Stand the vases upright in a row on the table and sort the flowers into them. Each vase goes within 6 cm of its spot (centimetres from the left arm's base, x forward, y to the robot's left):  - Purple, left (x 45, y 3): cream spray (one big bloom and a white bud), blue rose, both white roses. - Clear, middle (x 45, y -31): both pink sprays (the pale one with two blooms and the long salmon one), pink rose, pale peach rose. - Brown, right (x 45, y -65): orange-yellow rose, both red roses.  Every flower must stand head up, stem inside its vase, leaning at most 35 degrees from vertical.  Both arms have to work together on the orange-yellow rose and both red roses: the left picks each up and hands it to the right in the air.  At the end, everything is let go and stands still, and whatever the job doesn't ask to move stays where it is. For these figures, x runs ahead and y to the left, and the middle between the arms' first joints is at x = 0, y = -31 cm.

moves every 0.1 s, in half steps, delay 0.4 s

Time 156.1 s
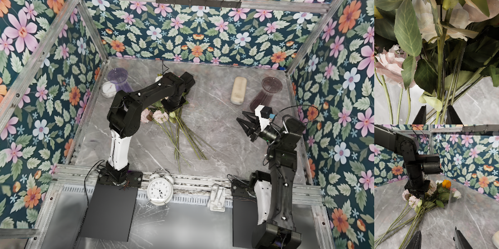C562 R556669349426510566566501575036 L484717385485598517580502560024

L500500504502502500500
L498502506
L497508510504504502500
L495514516506506504500
L497532516506506504500
L495550514506506506500
L491566509505504508500
L493570509504504506500
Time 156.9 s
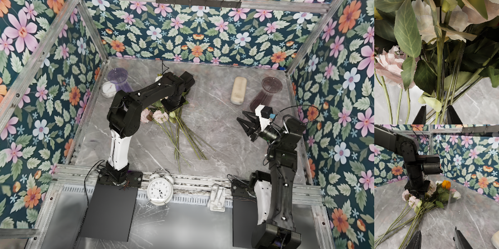C562 R556669349426510566566501575036 L484717386486597518580501560024

L495554510506504504500
L497540512506504504500
L497522512506504504500
L495516508504502504500
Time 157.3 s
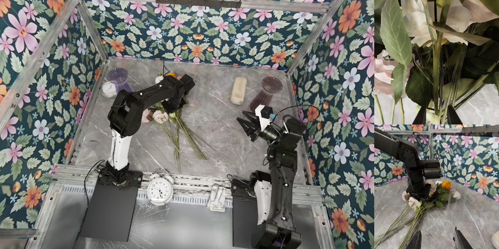C562 R556669349426510566566501575036 L484725387485597518581501559024

L492512505504502506500
L490514503502502506500
L488514501502502506476
L488514501502502506476
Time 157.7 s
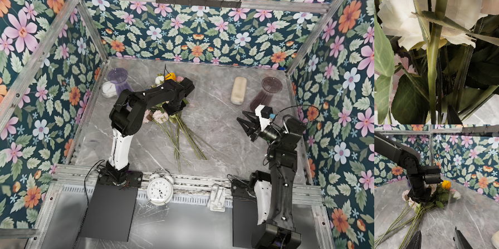C562 R556669349426510566566501575036 L485728388487597519581500558024

L490512499500502506491
L492508499500502506492
L492508499500502506493
L492508499500502506493
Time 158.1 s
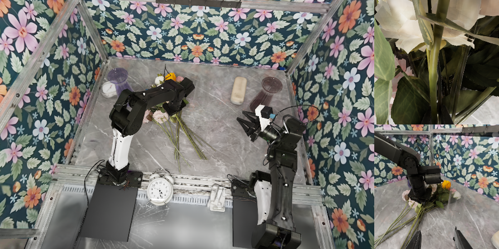C562 R556669349426510566566501575036 L484729388486597520581499558009

L492496499
L492482499
L492448499503502508493
L492412499507502510493
L494368500515502513493
L500336502525502514493
L500316496531500518493
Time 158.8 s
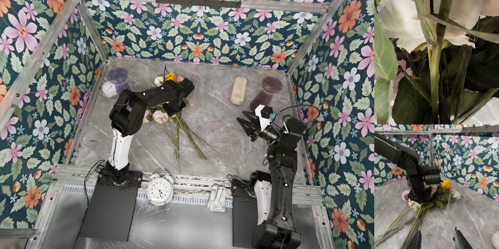C562 R556669349426510566567501575036 L484728388485597520581500558008

L497354490525500512493
L489356487527498516493
L481382485521496515493
L485386489523496512493
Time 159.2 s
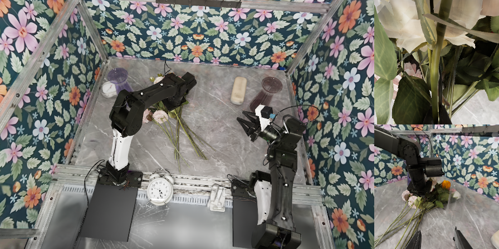C562 R556669349426510566567501575036 L484712391478593528582503557008

L491416489517498507494
L491442487510498503494
L493456488508496499494
L497460492508498497494
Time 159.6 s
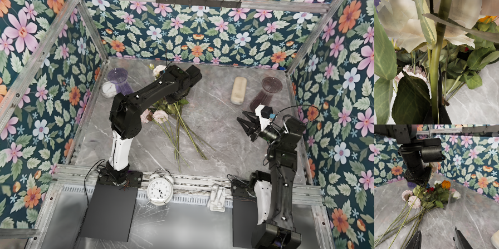C562 R556669349426510566567501575036 L484697391471588538582503557007

L502460494510498495494
L504462494510498495494
L504464494508498493494
L502470496506498496494
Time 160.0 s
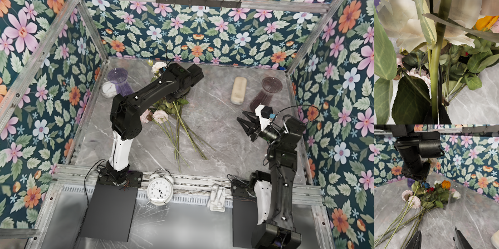C562 R556669349426510566567501575036 L482695390468586538582506557007

L498480498
L498492498
hold
L502506500
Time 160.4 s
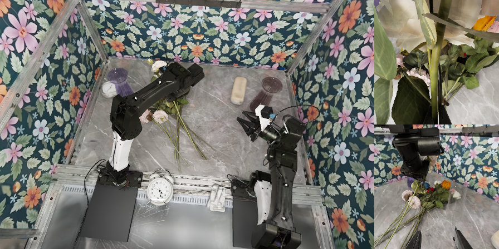C562 R556669349426510566567501575036 L483691389469586541582502558007

L502506500
L502506500
L502506500
L502506500
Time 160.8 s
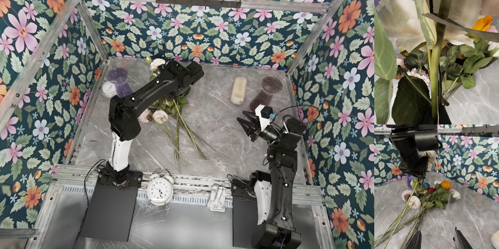C562 R556669349426510566567501575036 L483689389469585541581502558007

L500506500
L500504500
L500506500
L500506500
L500504500
L500504500
L500504500
L500504500
L500504500
L490492503504502502494
L480480503508504501494
L457444509520508505494
L435402515532512504494
L417366518544516505494
L408354525551516508494
L408356527551518512494
L416362528551520516494
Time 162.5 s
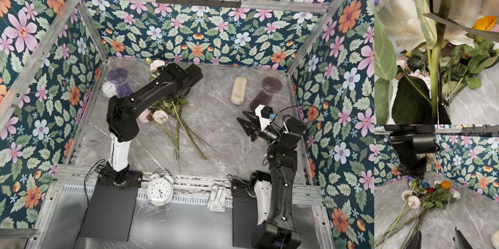C562 R556669349426510566567501575036 L479687388468583545583502555007

L422364528551520518494
L426358527555522518494
L428350529557522516494
L430344529557522516494
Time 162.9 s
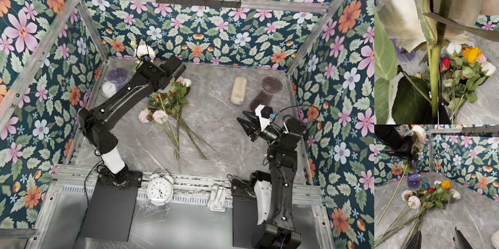C562 R556669349426510566567501575036 L464667389470570565588493547007

L436338529559522516494
L442338528557524516494
L450338526557526514494
L454334525557530512494
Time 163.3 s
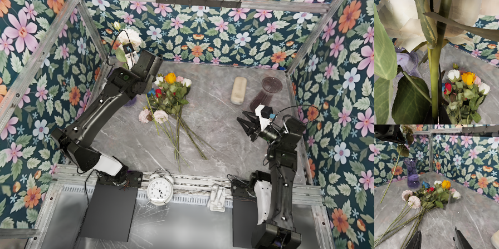C562 R556669349426510566567501575036 L450649390472551582592491537007

L456332523557532512494
L457326521557534514494
L485354515547530511494
L489340509551532510494
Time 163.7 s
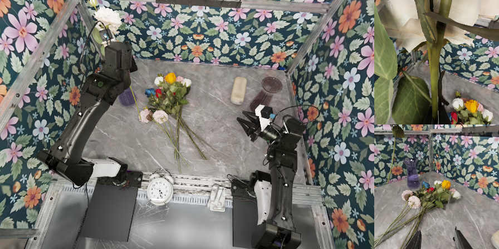C562 R556669349426510566567501575036 L435628393474527593595491529007

L483336511553532510494
L468348528551530510494
L475364542549528511494
L504404550539528511494
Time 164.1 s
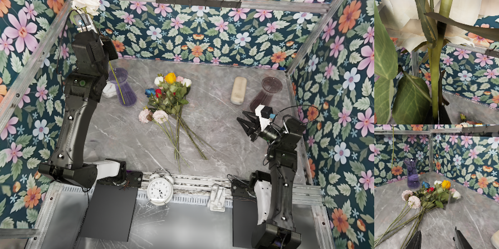C562 R556669349426510566567501575036 L428616395480515597597491522007

L518430549533526510494
L523440536529520508494
L518436523529516508494
L511436517529512508494
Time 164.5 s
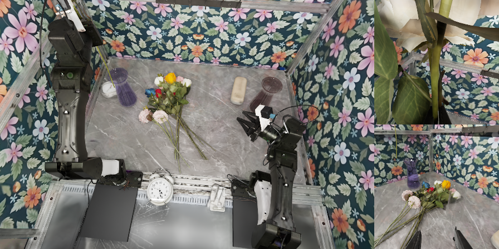C562 R556669349426510566567501575036 L418605402484502599598490516007

L509436511529510508494
L509438509527508506494
L507440508527508506494
L507444510525508506494
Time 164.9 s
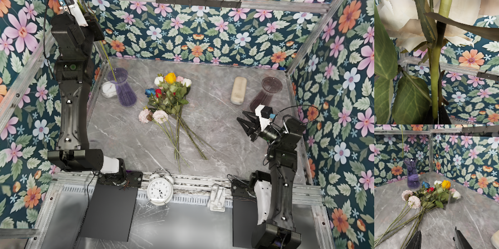C562 R556669349426510566567501575036 L420606409489502599599490511007

L507446512525508506494
L507446510525508506494
L508444503525508506494
L508444499525508506494
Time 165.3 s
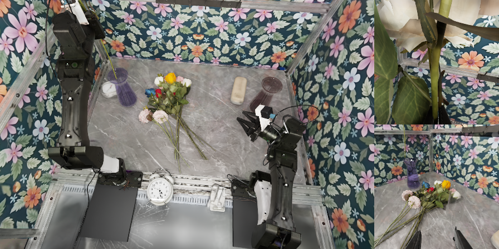C562 R556669349426510566567501575036 L420606411489500599599490511007

L508444497523508506494
L508446497523508506494
L508448497521508507494
L508450497520508505494
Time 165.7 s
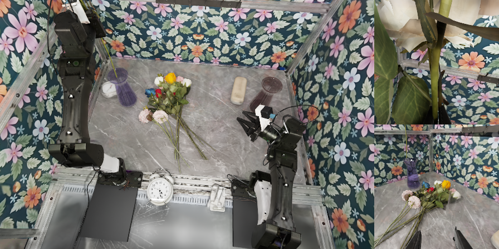C562 R556669349426510566567501575036 L420606412489499599599490511007

L506456496516506505494
L504462494514504503494
L501470492510502501494
L500482494506500500494
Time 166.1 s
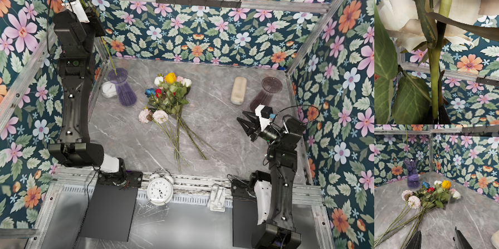C562 R556669349426510566567501575036 L420604413491496600599491508007

L500492496
hold
hold
L498504500
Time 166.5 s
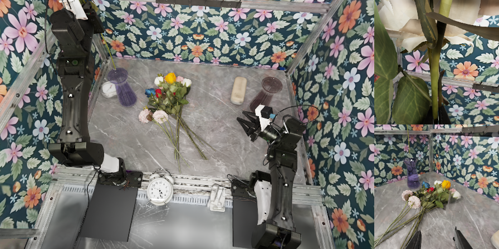C562 R556669349426510566567501575036 L421600412494489599600492505007

L498504500
L498504500
L498506500
L500506500
L500506500
L500506500
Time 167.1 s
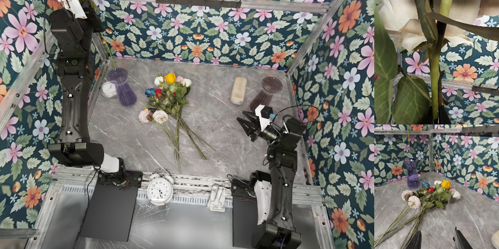C562 R556669349426510566567501575036 L421599412494488599600492505007

L500506500
hold
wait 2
L500512500
L500524500498500500494
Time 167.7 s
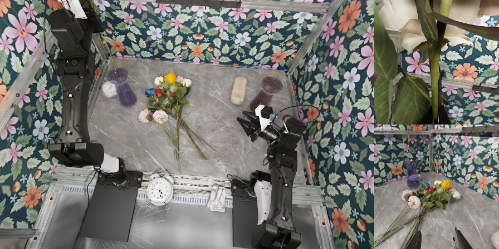C562 R556669349426510566567501575036 L421599412494489599600492505007

L500554502496498500494
L500570500496498502494
L500552496
L498544496504500502494
L496540498508500501494
L498550500508500501494
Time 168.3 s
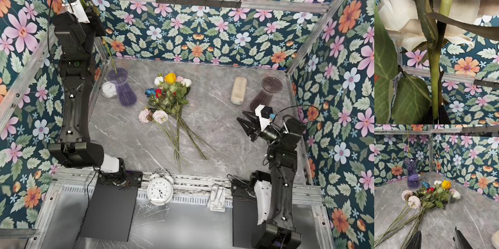C562 R556669349426510566567501575036 L420609414493496600599492507007

L497558508506500502494
L493558513504500500494
L491558513504500500494
L491534509
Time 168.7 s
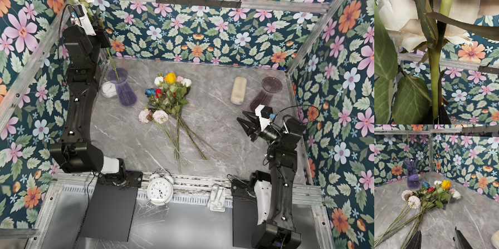C562 R556669349426510566567501575036 L420622414493500600599492507007

L493542509504500500494
L493552513502500498494
L493574517496500498494
L493562515
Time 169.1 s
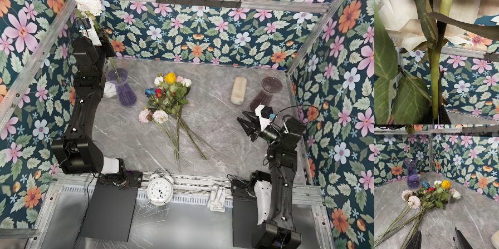C562 R556669349426510566567501575036 L419634417492504600599492508007

L495564514496500498494
L495570512498500498494
L497576512498500498494
L497582510498500498494
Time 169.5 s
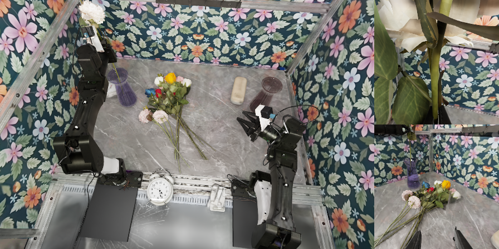C562 R556669349426510566567501575036 L418644418492507599599491509007

L498574506
L500550500
L500530498506502500494
L500508500508502499494
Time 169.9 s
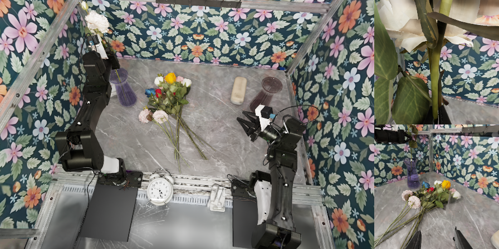C562 R556669349426510566567501575036 L418656419492512599599490509007

L500500500508502499494
L498502500506500500528
L498506500502500500528
L498508500502500500520
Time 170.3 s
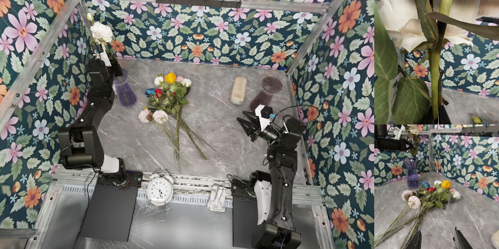C562 R556669349426510566567501575036 L418662419492512599599490509007

L498510500
L498512500
L498510500
L501506486
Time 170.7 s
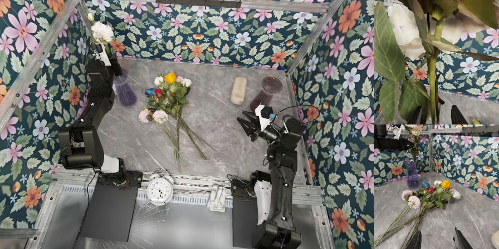C562 R556669349426510566567501575036 L418661419492510599599490509033

L504500470
L513498451492500497487
L519482434488500495487
L534488449475500490493
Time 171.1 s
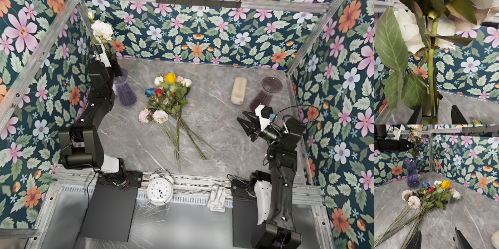C562 R556669349426510566567501575036 L418663419492510599599490509033

L548514468459500485500
L559540490445500482500
L560550494438498480500
L561566490434496481500
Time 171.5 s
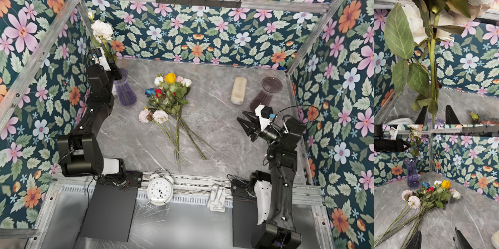C562 R556669349426510566567501575036 L419661411492513599599488510021

L565580485432494481500
L567586479433494483500
L564584475437492483500
L542564475451492489500
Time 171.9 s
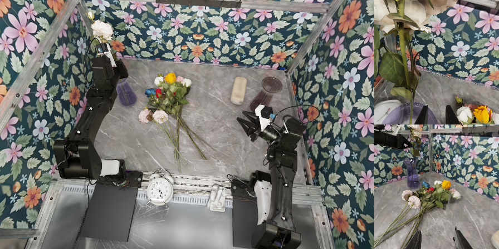C562 R556669349426510566567501575036 L432665412498539592597480511021

L542562473453492489500
L546560477453494489500
L545550481461496491500
L549558480459496491500
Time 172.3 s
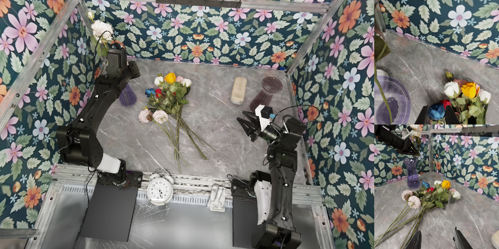C562 R556669349426510566567501575036 L442675412502560580595475517021

L552564476455498489500
L555554480459498489500
L557562480457500487500
L557568478455500487500
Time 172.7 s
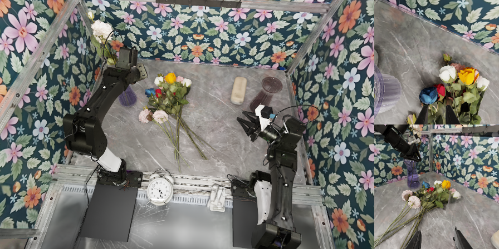C562 R556669349426510566567501575036 L448683412503573568593474524021

L555564480457500487500
L557570480455500487500
L557572478455500487500
L555568480457500487500
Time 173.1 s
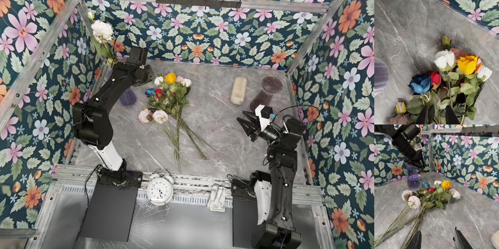C562 R556669349426510566567501575036 L456692413508583555591472529021

L547566479459502489500
L538558475465502492500
L532546474470502494500
L528536474474502496500
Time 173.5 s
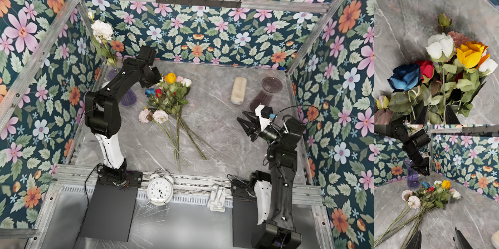C562 R556669349426510566567501575036 L464703415514591540589471535021

L526528476478502498500
L520524474480502497500
L518522473482504499500
L514520473482504501500
